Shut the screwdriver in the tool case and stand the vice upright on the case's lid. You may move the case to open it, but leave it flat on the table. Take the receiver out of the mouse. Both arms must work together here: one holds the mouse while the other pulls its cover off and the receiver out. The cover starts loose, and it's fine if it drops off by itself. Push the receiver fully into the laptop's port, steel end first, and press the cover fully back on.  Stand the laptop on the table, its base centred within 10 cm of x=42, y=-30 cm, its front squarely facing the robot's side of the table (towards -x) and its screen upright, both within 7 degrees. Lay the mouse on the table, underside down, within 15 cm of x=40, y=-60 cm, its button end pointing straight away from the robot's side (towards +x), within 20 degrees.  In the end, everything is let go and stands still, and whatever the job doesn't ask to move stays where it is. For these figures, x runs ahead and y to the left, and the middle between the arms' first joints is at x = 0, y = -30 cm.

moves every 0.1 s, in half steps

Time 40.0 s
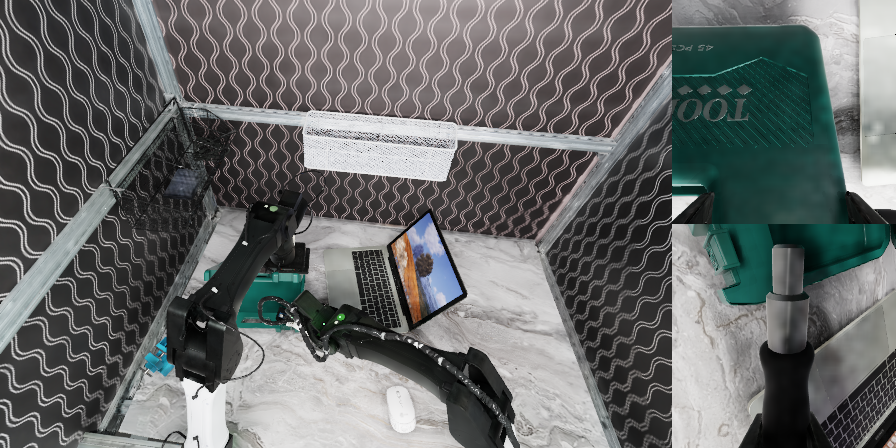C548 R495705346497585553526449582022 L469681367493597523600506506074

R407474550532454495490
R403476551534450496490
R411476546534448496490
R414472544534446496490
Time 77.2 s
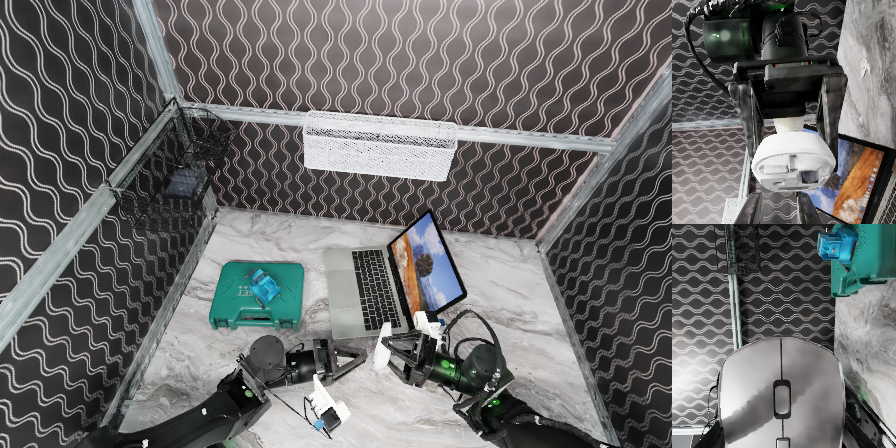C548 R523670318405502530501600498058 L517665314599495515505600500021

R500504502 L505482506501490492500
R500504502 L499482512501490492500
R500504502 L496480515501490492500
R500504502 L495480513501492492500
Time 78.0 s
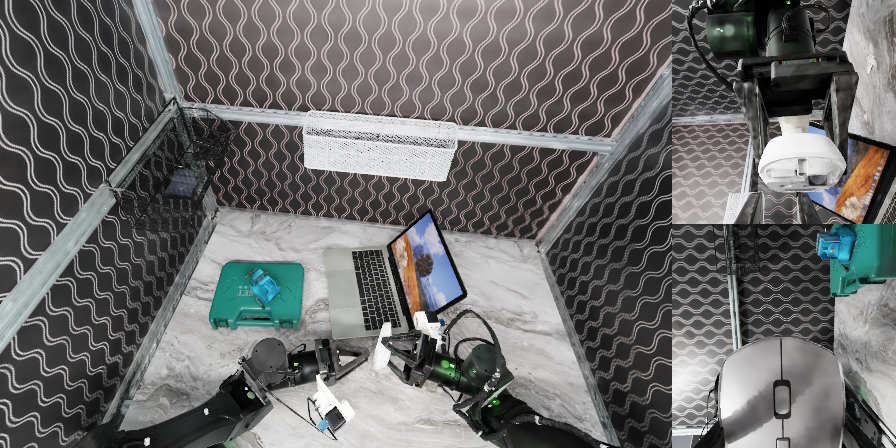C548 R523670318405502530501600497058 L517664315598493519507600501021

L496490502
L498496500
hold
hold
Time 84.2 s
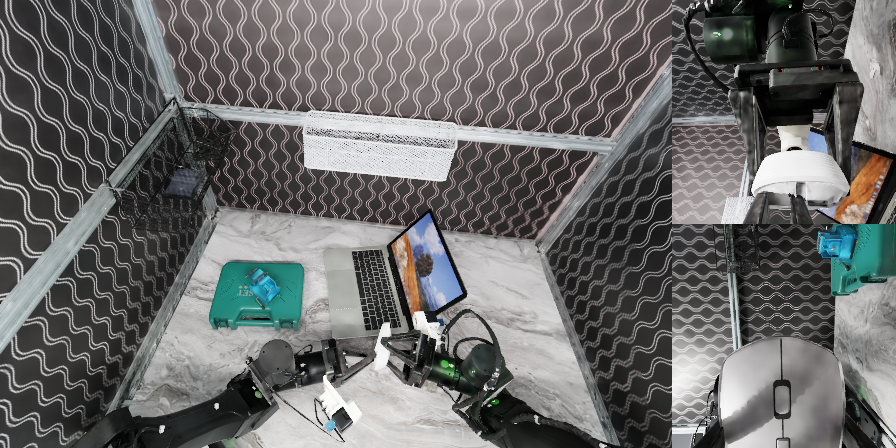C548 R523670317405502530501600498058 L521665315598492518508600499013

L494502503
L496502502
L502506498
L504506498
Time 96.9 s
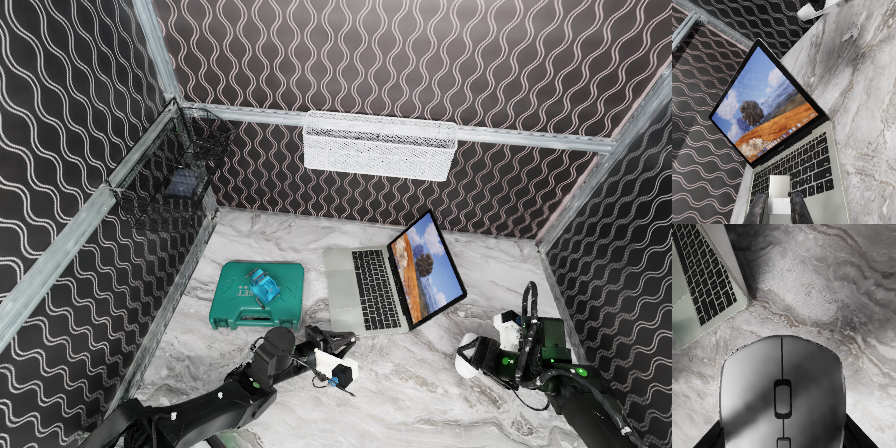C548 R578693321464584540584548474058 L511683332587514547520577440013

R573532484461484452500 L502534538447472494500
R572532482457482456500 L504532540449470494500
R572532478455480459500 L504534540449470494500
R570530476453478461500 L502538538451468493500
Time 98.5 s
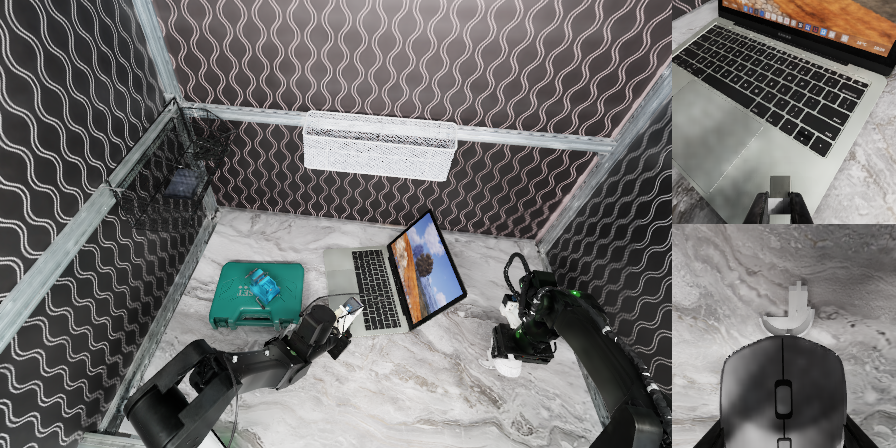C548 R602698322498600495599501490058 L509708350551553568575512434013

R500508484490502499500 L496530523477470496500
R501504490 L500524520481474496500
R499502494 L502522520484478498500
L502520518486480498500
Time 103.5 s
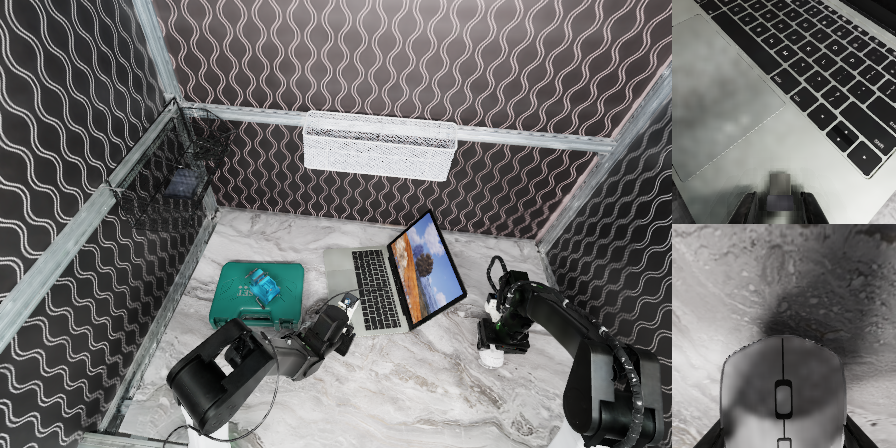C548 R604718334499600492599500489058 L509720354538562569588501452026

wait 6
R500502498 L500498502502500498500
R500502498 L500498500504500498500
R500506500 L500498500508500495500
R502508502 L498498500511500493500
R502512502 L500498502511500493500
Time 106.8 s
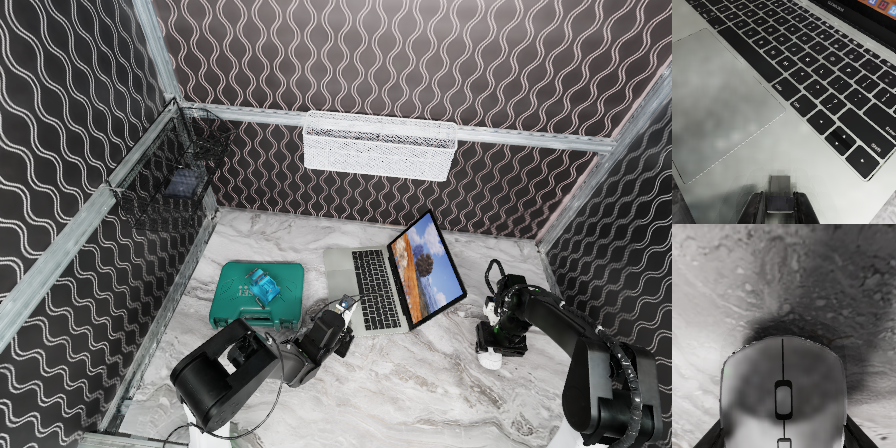C548 R604721334499600492599500489058 L509719354540555573588500452016

R500504500 L500500500500500500491
R500504498 L500500500500500500493
R500504498 L500500500500500500494
R500504500 L500500500500500500495
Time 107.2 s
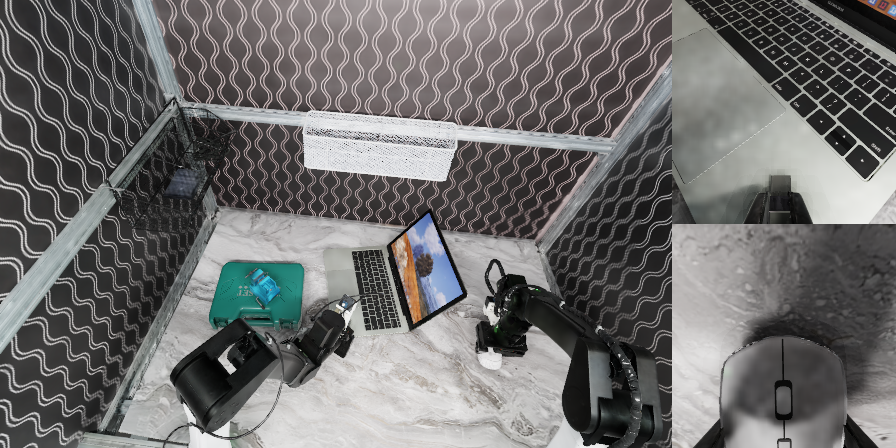C548 R604721334499600492599500489058 L509719354540555573588500452013

R500504500 L500500500500500500495
R500504500 L500500500500500500505
R500504500
R500504498
R500504498
R500504500
R500504500
R500504500
R500504500
R500504500
R500504500
R500504500
R500504500
hold
R498506498 L500496500
R498508496 L500492500
R497516494498500502500 L500482500
R497520490 L500474500
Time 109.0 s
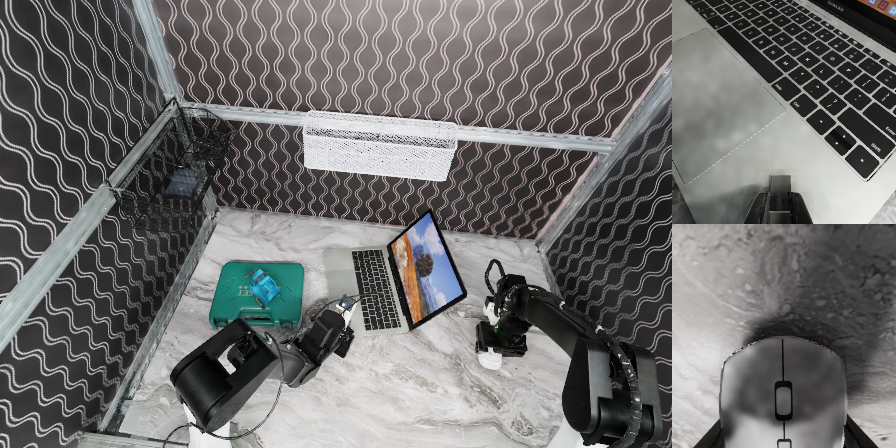C548 R604721334499600492599500489058 L509719354540556573588500452013

R497522490 L500472500
R497524488496500502500 L500466502
R497526488494500503500 L502464504
R496530486494500503500 L505462506
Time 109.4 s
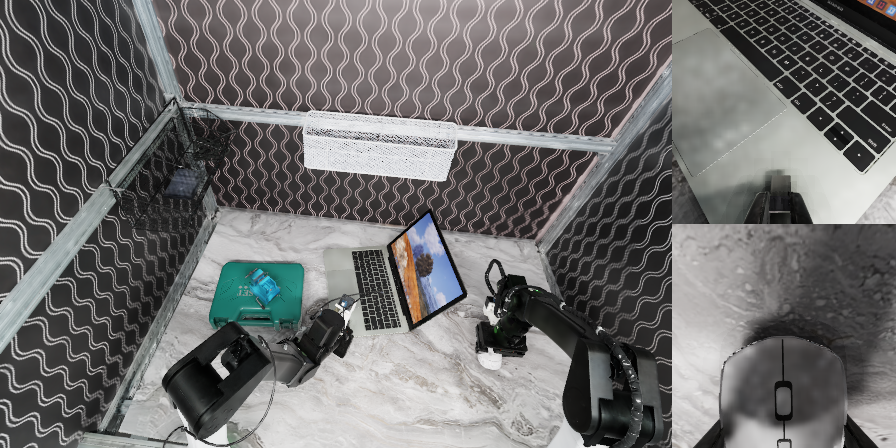C548 R604722334499600493599500489058 L508718353539557572588500452013

R494530487492500503500 L505462508
R494532487492500501500 L507460509
R494532485492498499500 L507460509
R496532484492500497500 L507464509
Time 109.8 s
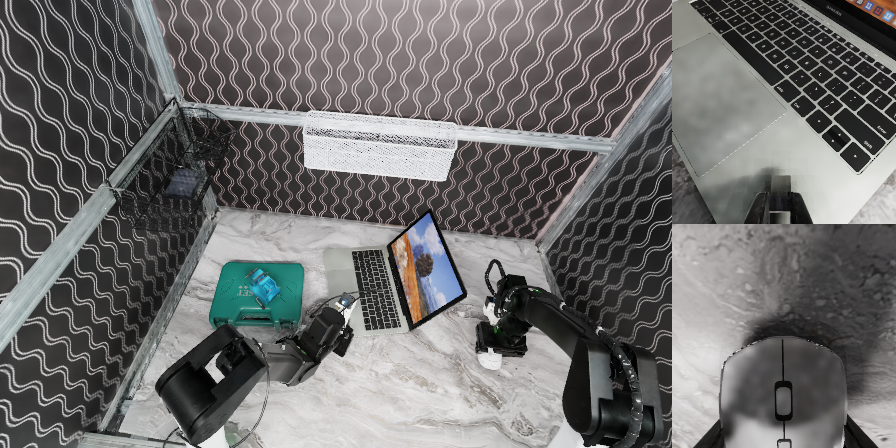C548 R604722334499600493599500489058 L508716353539557572588501452013

R498532484492500497500 L507468509504500496500
R496532484492500501500 L507472507504500496500
R496532484492500505500 L507472509504500496500
R496532484493500509500 L507472509504500496500
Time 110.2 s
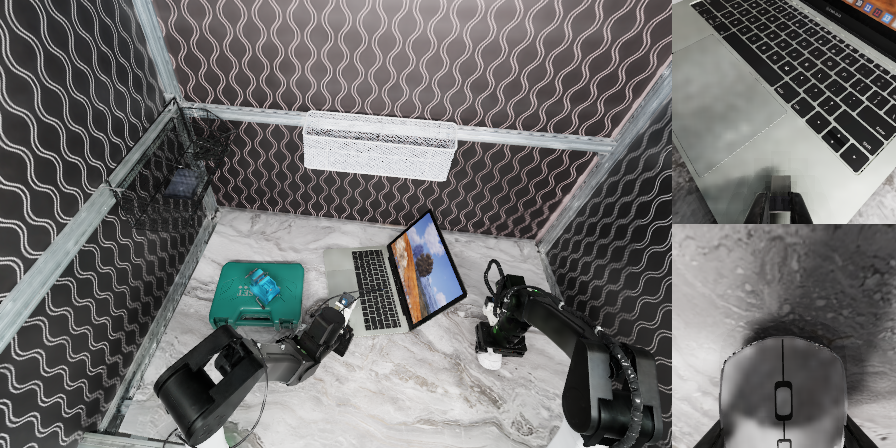C548 R604722334500600493599499489058 L508715353539557572588501452013

R496532484493500513500 L507472509504500496500
R492532485493500511500 L507474507504500496500
R492532485493500509500 L505482506
R492532485492498505500 L500494502
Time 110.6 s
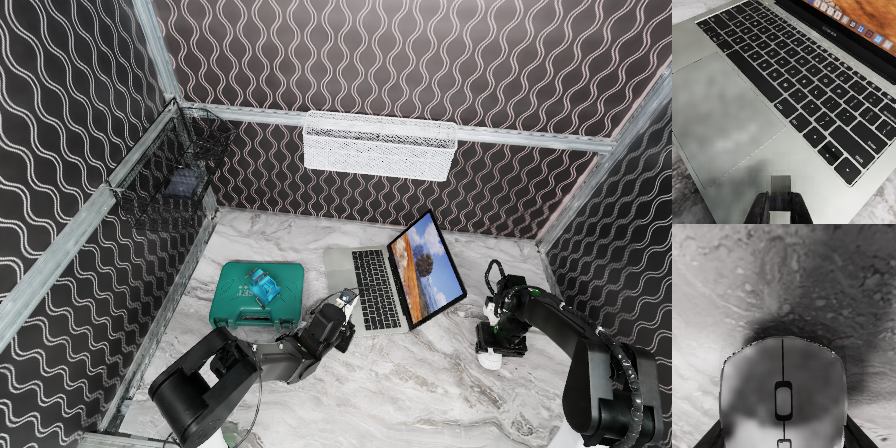C548 R604722334499600493599500489058 L509712354540555573588500452013

R492532485492498503500
R492532485492500503500
R494532485492500503500
R494532485492500503500
R494532485492500503500
R494532485492500503500
R496532484492500503500
R496532484492500503500
R494532485492500503500
R494532485492500503500
R494532485492500503500
R494532485492500503500
R494532485492500503500
R496532484492500503500
R496532484494500503500
R494532485494500503500
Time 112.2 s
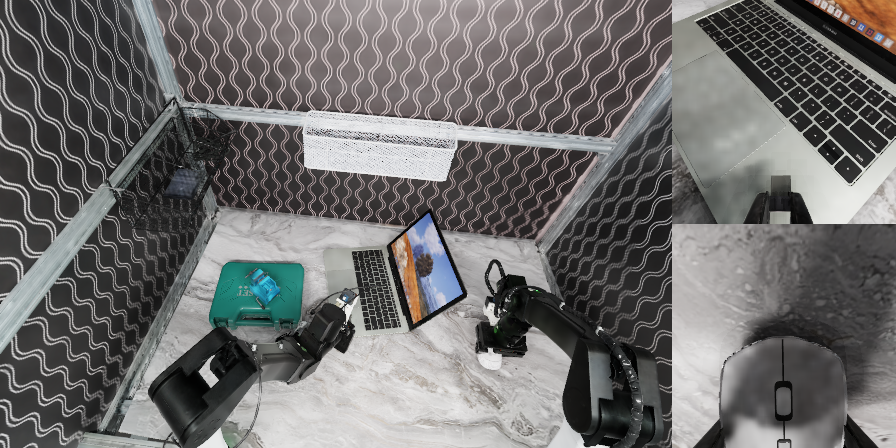C548 R604722334500600493599500489058 L509712354540555573588500452013

R494532485496500502500
R494532485498500502500
R494534485
R494534485498500500500
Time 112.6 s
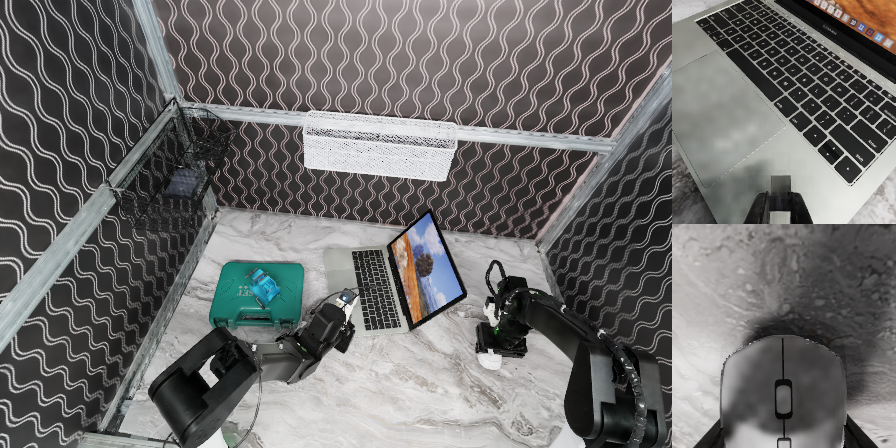C548 R604722334500600496599500489058 L509712354540555573588500452013

R494534485496500498500
R496534484496500496500
R498534484494500501500
R496534484494500505500
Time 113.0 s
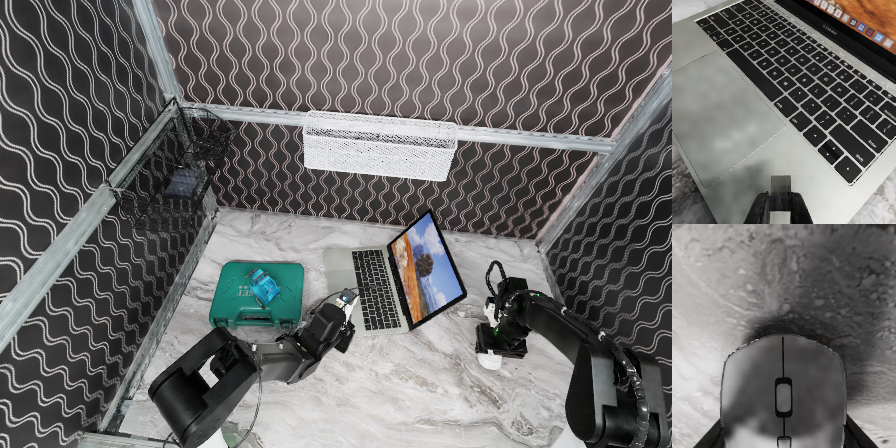C548 R604722334501600497599499489058 L509712354540555573588500452013

R496534484493500509500
R494534485493500513500
R492534485491500511500
R492534485491500507500
R492534485489498505500
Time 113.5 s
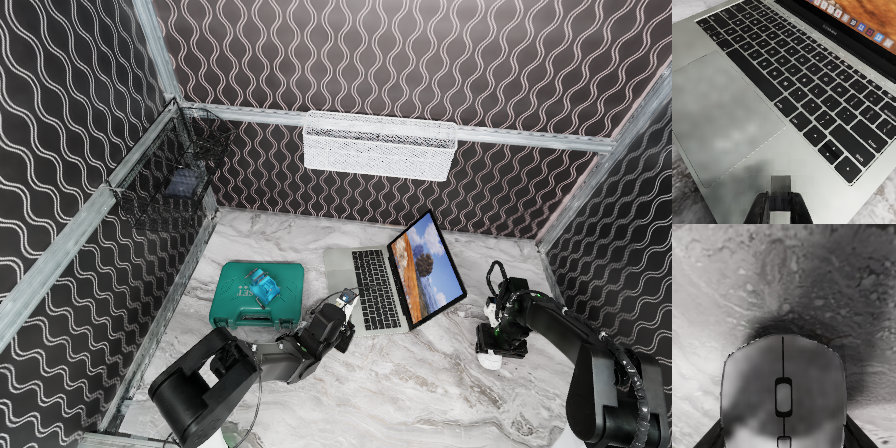C548 R604722334500600497599500489058 L509712354540555573588500452013

R492534485488498503500
R492534485488500503500
R494534485490500503500
R496534484490500503500
R496534484490500503500
R494534485490500503500
R494534485490500503500
R494532485490500503500
R494534485490500503500
R494534485490500503500
R494534485490500503500
R494534485490500503500
R496534484490500503500
R496534484490500503500
R496534484490500503490
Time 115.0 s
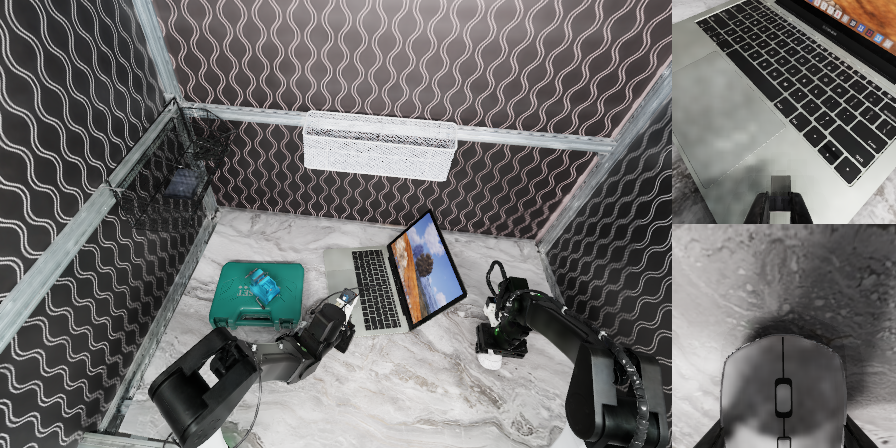C548 R604722334500600497599500489058 L509712354540555573588500452013

R494534485492500503490
R494534485494500503490
R494534485496500502490
R494536485498500500490
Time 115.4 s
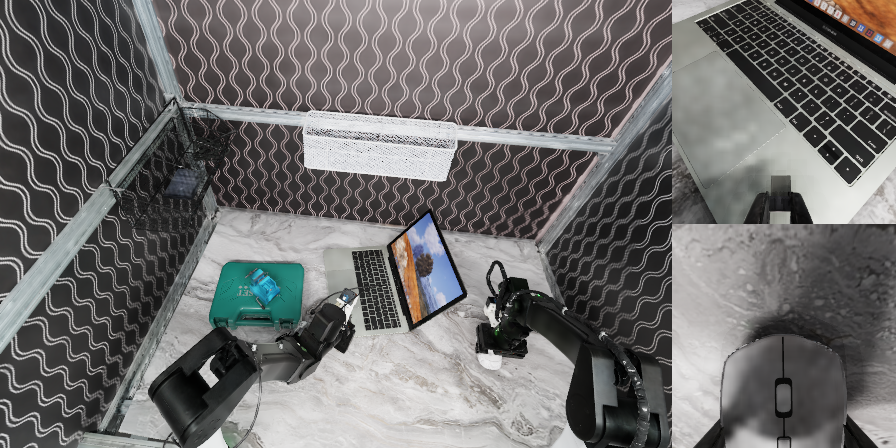C548 R604722334500600498599500489058 L509712354540555573588500452013

R494536485500500498490
R496536484500500496490
R498536484497500494490
R496536484496500500490
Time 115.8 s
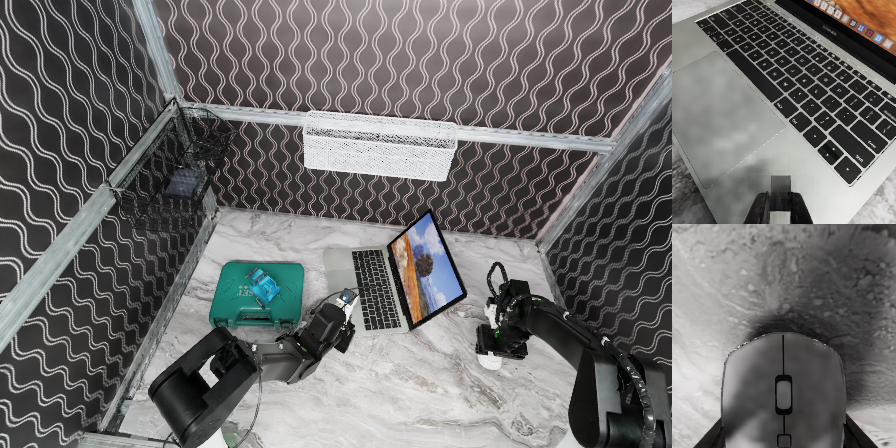C548 R604722334501600502599499489058 L509712354540555573588500452013

R496536484494500505490
R494536485495500511490
R494536485493500513490
R492536485493500511490
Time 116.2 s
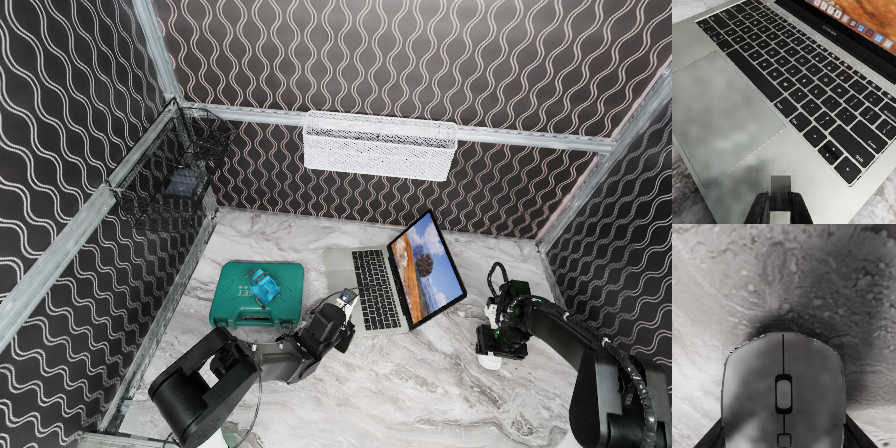C548 R604722334501600502599500489058 L509712354540555573588500452013

R492536485493500509490
R492536485492500505490
R492536485492500503490
R492536485492500503490
R492536485492500503490
R494536485492500503490
R496536484492500503490
R496536484492500503490
R494536485492500503490
R494536485492500503490
R494536485492500503490
R494536485492500503490
R494536485492500503490
R494536485492500503490
R494536485492500503490
R494536485492500503490
R496534484492500503490 L505502491498496500500
R496530486494500503490 L512502483496492500500
R497524488 L526502461492482503500
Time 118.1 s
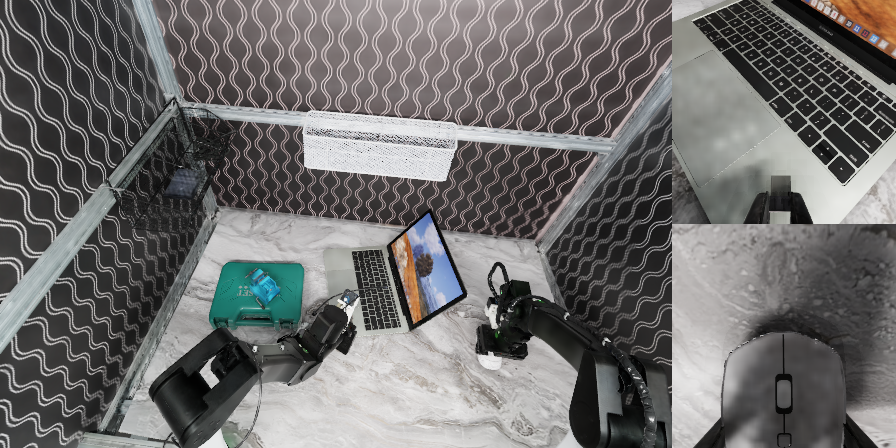C548 R604722334500600502599500489058 L511712352540556573588499453013

R497518492496500502490 L534502444489472505500
R497512494 L537498438490462505500
R498508496498500500490 L532494440494454505500
R496504498 L515498452497454506500
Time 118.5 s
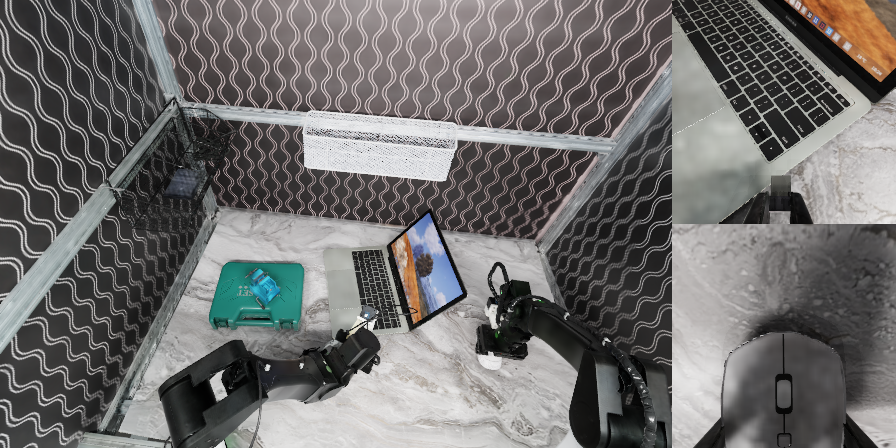C548 R604722334500600502599500489058 L522710340534558574592497461013

R498502498 L509506451503454508500
R500502500 L504516449507454511500
R500500500 L504518449509456511500
R500500500500500500526 L510510447517458508500
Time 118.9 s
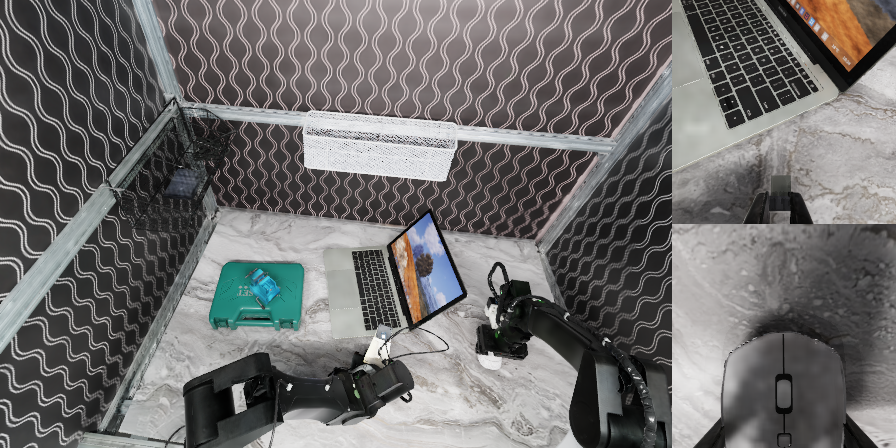C548 R604722334500600502599500489061 L529711329522557579597497475013

R500500500500500500526 L508502449525458503500
R500496500500500500519 L498502466523466504500
R500486504 L488502479521472506500
R500486504 L481498490521476506500
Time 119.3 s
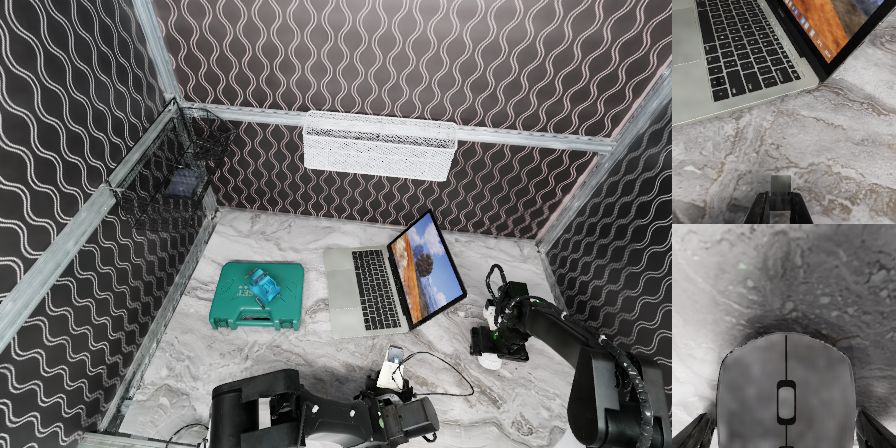C548 R604723333500600500599500489083 L533711321514550585599496486013

R500474504 L482496500517482506500
R500462502 L486498500513488509500
R496438502506502501500 L482500504509492511500
R494412503510502503500 L485502506507492511500
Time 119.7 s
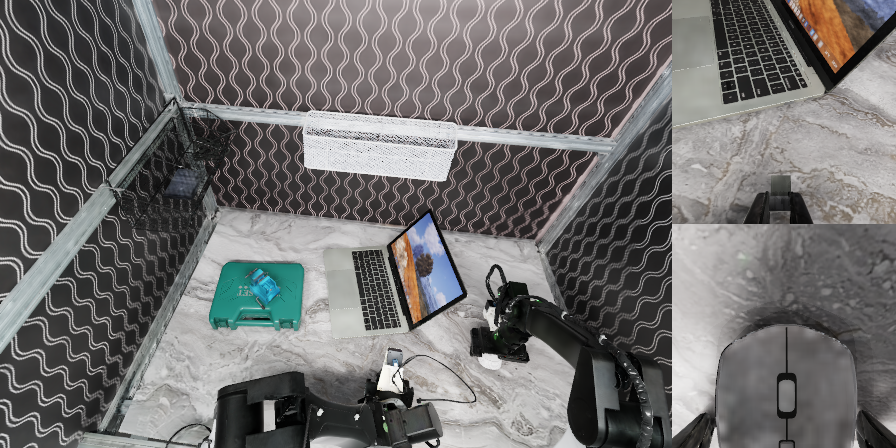C548 R604723332500600499599500489083 L533710321511547588599495490013

R485400514525504507493 L484504504507494511500
R476398523538506512493 L486504504507494511500
R465412526546506517487 L488504501505496510500
R456432523549508523491 L492502501503498508500
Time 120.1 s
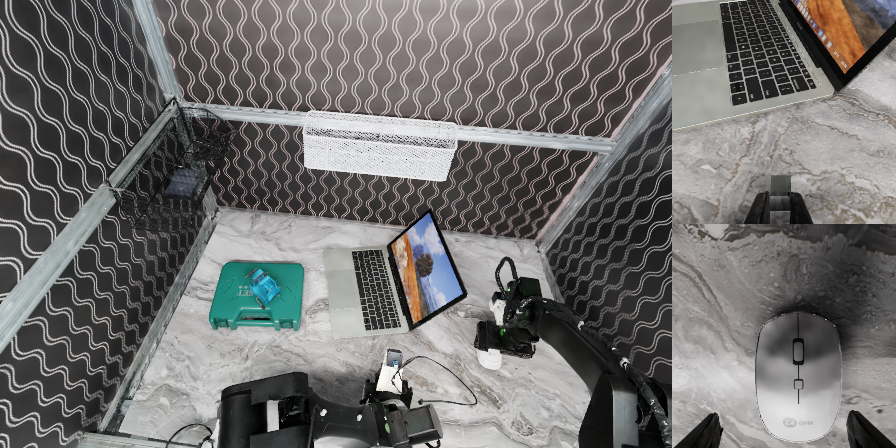C548 R601713334496599512599506487071 L532711321507545589600499492013

R451442526553508526486 L496500500
R448436536559506528490
R445426544565506527485
R443418549567504527490
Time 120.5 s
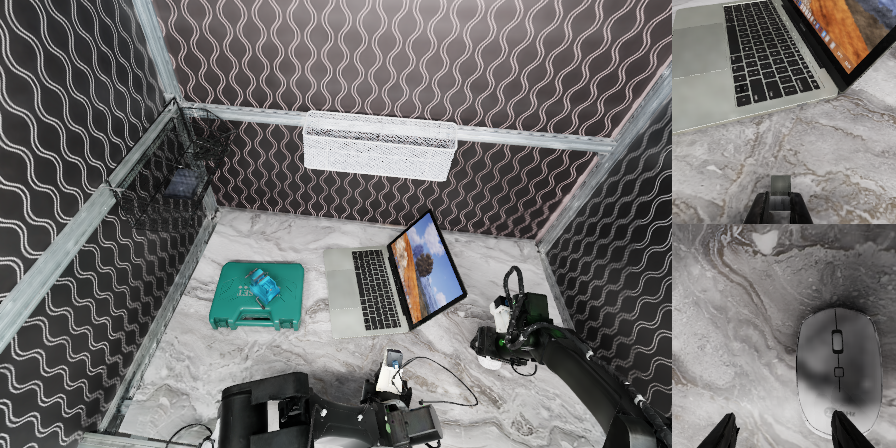C548 R594710334486594532597520485053 L531711321506544589600501493013

R443414549569502527490
R443412549569502527494
R443408551570502529500
R443404553572502528500
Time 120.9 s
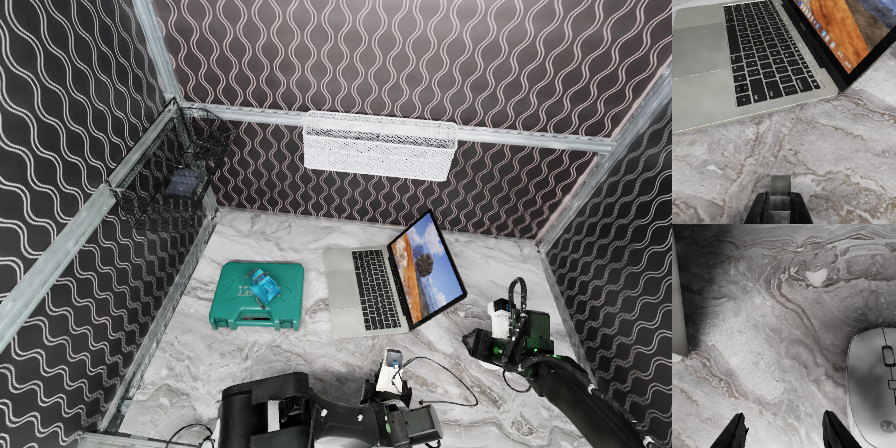C548 R587706337477581554594534489045 L531711321506544589600501493013

R448402556571504526500
R454402555569504525500
R464404552561504521500
R471404549557504520500
